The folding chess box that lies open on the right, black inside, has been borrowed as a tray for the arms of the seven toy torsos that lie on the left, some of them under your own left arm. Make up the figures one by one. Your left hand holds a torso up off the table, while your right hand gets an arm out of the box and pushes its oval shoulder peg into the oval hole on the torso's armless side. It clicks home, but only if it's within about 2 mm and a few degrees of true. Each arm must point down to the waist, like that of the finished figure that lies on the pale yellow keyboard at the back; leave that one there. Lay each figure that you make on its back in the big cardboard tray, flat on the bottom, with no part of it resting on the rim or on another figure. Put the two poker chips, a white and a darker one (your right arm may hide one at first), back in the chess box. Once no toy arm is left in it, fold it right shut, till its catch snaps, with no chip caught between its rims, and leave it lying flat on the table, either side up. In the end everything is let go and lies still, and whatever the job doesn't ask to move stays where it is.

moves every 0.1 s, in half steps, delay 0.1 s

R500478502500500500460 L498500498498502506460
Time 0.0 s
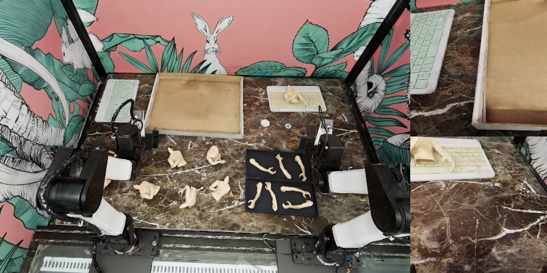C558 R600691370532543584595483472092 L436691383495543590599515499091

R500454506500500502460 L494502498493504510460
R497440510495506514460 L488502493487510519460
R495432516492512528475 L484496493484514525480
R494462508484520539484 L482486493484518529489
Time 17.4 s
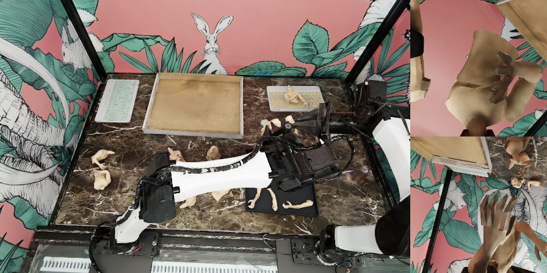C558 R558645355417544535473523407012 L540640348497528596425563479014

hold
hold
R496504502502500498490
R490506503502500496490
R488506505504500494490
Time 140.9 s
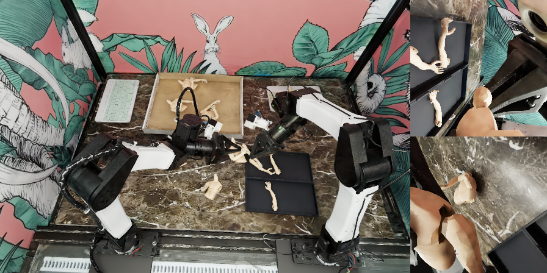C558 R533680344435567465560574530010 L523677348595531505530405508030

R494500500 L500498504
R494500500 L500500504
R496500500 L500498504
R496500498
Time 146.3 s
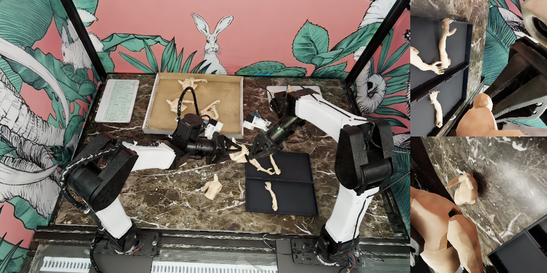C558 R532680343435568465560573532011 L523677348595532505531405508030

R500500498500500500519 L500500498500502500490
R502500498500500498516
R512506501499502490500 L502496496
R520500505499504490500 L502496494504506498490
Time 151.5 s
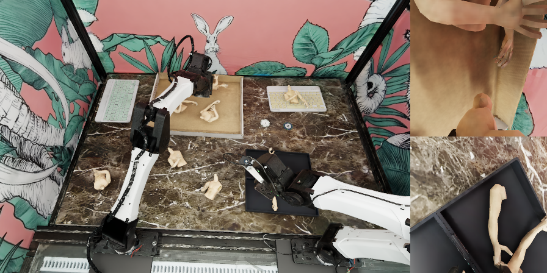C558 R544694336490582557560459569029 L501695439530573561510434574030

R513492511508506493500 L494534506
R510494505504502494500 L494540504
R504496502 L496540504
L496536506
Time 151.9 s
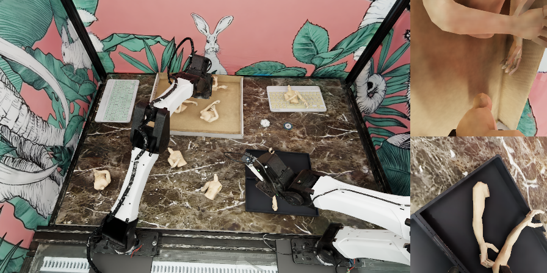C558 R546693338495579561562455564029 L500697439530574561510434575030

L496530506
L496528506
L496528504
L496530502
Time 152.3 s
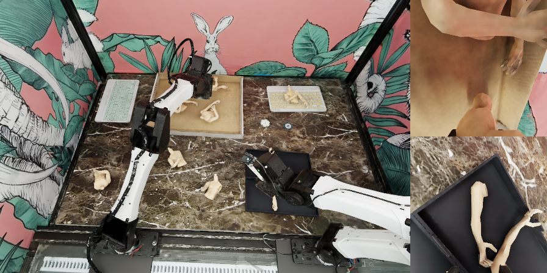C558 R546693338495579561562454564029 L501697439530573561510433574030

L496530502
L494530502
L496528502
L494522500
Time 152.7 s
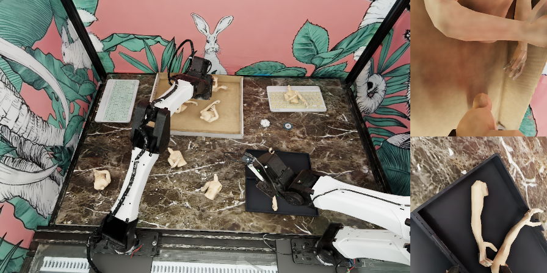C558 R546693338495579561561454564029 L500699440530573561509434574030

L498510502
hold
hold
hold
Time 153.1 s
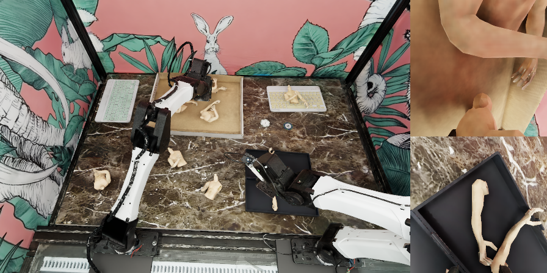C558 R546693338495580560561454565029 L500701440530573562507434575030

hold
L500502498498500502514
L500504498498500502514
L496492494500500502513
L499472492
L497452488504500498500
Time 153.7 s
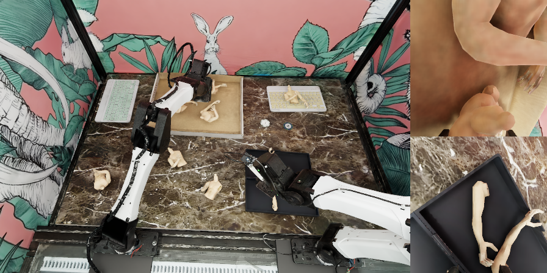C558 R546693338495580560561455565029 L500702440529574561508435576042

L493434482506502496500
L491416477508502497500
L493398480512502495500
L495396486514502493500
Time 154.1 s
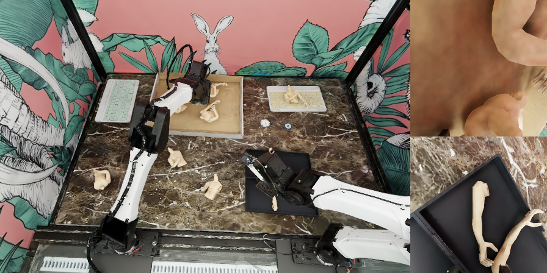C558 R546693338495580560561455565029 L498702436528576559509437577042

L495404488514502493500
L498420494512502495500
L500434500512502495500
L502444502510502495500
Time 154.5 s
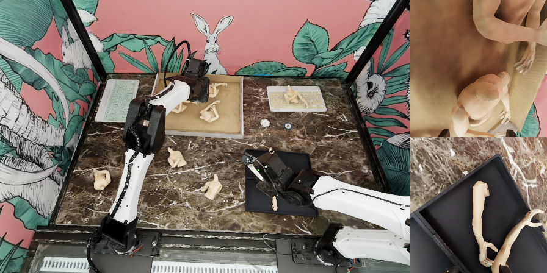C558 R546693338495580560561455565029 L497696434528575560508436576042

L502446502510502495500
L502442502510502495500
L502442502510502495500
L504444504510502495500
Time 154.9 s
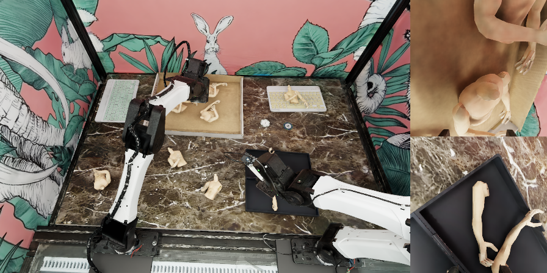C558 R546693338495580560561455565029 L497696433528575560508436576042

L504456504508502497500
L504480502
L502504498
L502512498
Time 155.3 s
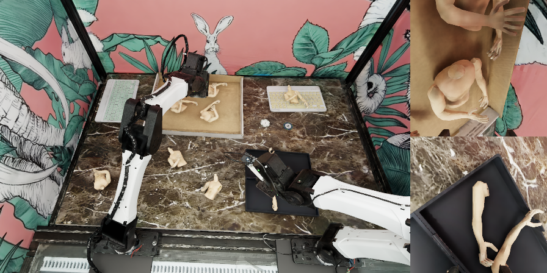C558 R546693338495580560561455565029 L497688434530571564506431573042

L502512498
L500512498
L500512498
L500512498
L500512498
L500512498
L500512498
L500512498
L496488496498500502490
L493464492498502504490
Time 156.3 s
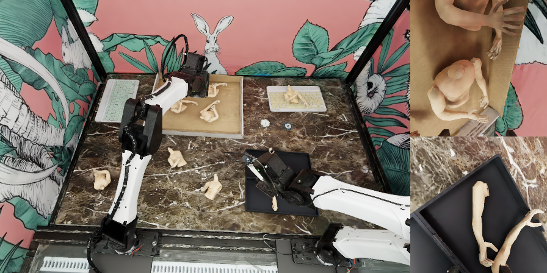C558 R546693338495580560561455565029 L497688434530571564507432573041

L466440466497512518494
L441412444498520530500
L426406427500524534500
L425408421500526532500
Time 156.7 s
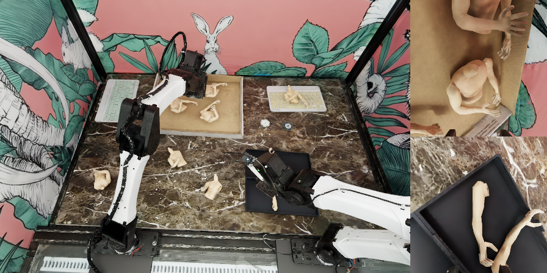C558 R546693338495580560561455565029 L493685429528576559517436575033

L431430424500526532500
L439458422496526532500
L441476418494526532500
L439476416494526532500
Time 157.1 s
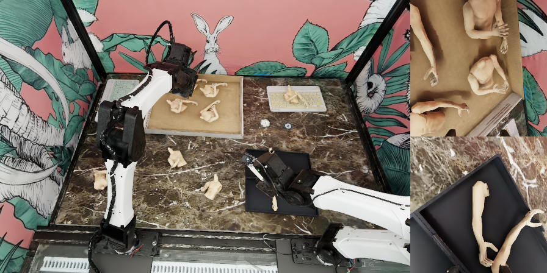C558 R546693338495580560561455565029 L483675418524580555535440572033

L454472439496520524500
L454466441499520522500
L452468435498520524500
L443476416494522526500
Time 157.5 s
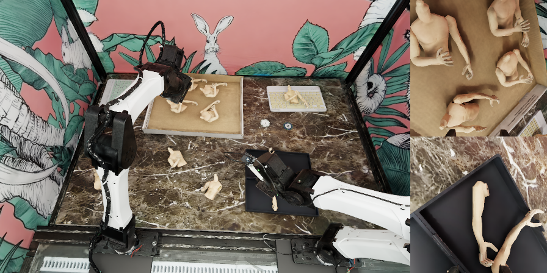C558 R546693338495580560561455565029 L476673409521584550550447569033

L452474433497518522500
L450474433499518522500
L450480429499520522500
L443486414494524526500
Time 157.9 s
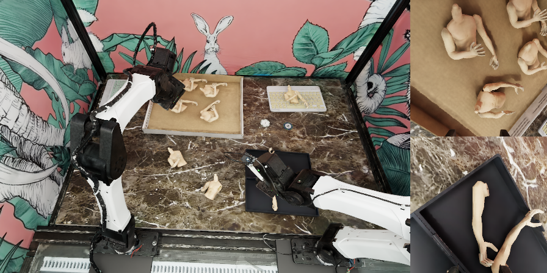C558 R546693338495580560561455565029 L470671398518587546561454564033

L452482431497518522500
L452482431497520522500
L451488425495520522500
L443496412493522524500
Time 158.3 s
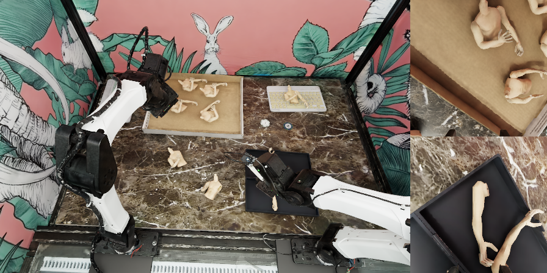C558 R546693338495580560561455565029 L464669388515590542572461558033

L452492429495518520500
L452492427497518520500
L453496425495520520500
L446502410493522522500
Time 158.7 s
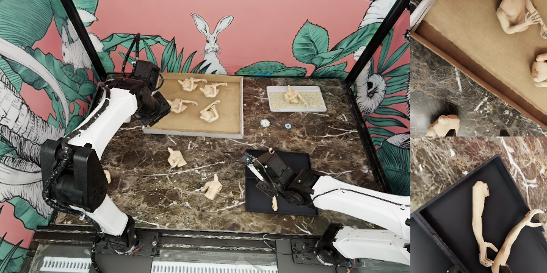C558 R546693338495580560561455565029 L458669377512592538580468551033

L452498429495518520500
L454500427495518520500
L453504425495518520500
L445510412493518522500
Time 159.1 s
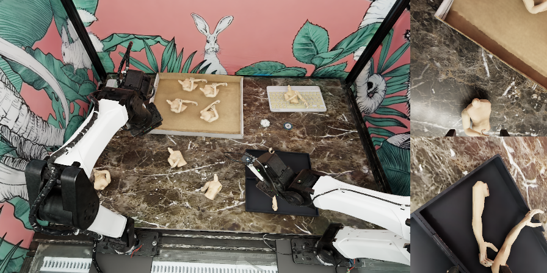C558 R546693338495580560561455565029 L452670366509593534587476543033

L452506427495514518500
L454506429495514518500
L452512427495516518500
L445518414493516520500
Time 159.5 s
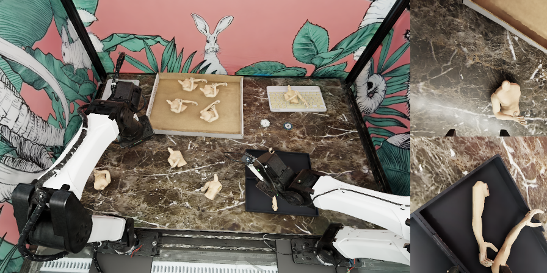C558 R546693338495580560561455565029 L445671356506595532591482537033

L454512429495514518500
L452512431495512518500
L448518431497510520500
L441526420497508522500
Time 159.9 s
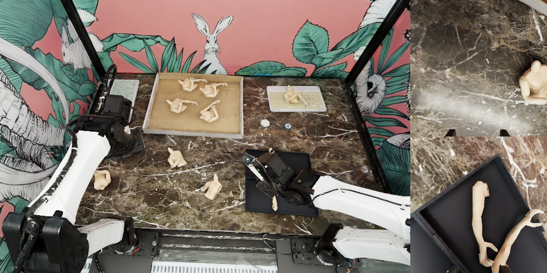C558 R546693338495580560561455565029 L439673346502595530594488531033

L452518433497506518500
L446516440501500520500
L437516444505492522500
L424522437506486524500
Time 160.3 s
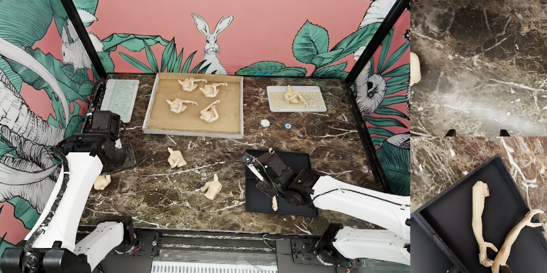C558 R546693338495580560561455565029 L431676336495595531595495530033

L443512454507490520500
L444514460507488522500
L446518463507486522500
L442522460507482522500
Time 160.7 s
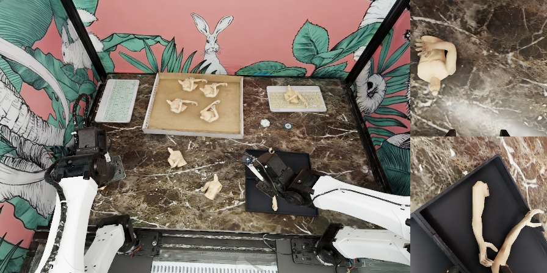C558 R546693338495580560561455565029 L422678328485592535593501537033

L450514471509484521500
L463514486509490517500
L474520492507492512500
L478524495505494510500
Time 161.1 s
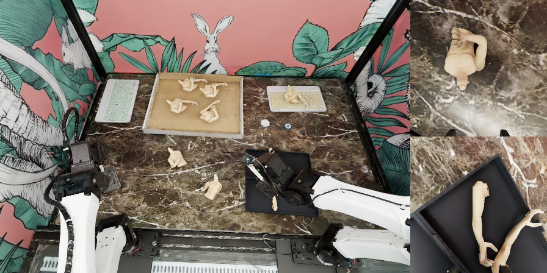C558 R546693338495580560561455565029 L416681323475590536589507544033

L482518497505494510500
L482514501505494510500
L484512501505494510500
L484512499505494508500
